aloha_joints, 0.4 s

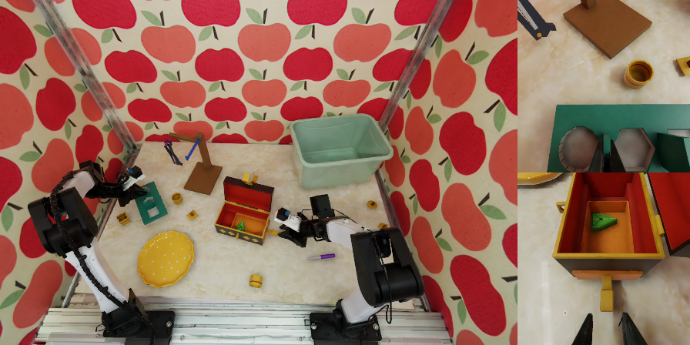R joints 10 93 38 -9 -45 -54, 283 -132 53, 19 74 -65, 97 -26 -2, 28. L joints 28 124 92 -53 45 84, 431 398 78, 38 -59 -71, -84 -54 -1, 5. Camera -87 -64 885, 61 2 -79, 1 -100 -1
[0.488, 2.163, 1.613, -0.928, 0.781, 1.458, 0.05, 0.182, 1.620, 0.666, -0.164, -0.777, -0.937, 0.30]

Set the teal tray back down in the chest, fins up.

[0.395, 1.797, 1.235, -0.673, 0.731, 1.125, 0.00, 0.182, 1.620, 0.666, -0.164, -0.777, -0.937, 0.30]
